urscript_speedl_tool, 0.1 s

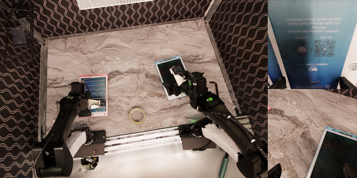R 183 769 300, -50 59 64, 79 0 62, 91. L -281 890 187, -3 99 15, 5 15 -99, 81. Camera 918, -1 95 31, 100 2 0

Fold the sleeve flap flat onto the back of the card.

speedl(in_tool([0.000, 0.000, 0.000, 0.00, 0.00, 0.00]), a=5) # right
rq_move(1) # right
speedl(in_tool([0.000, 0.000, 0.000, 0.00, 0.00, 0.00]), a=5) # left
rq_move(29) # left
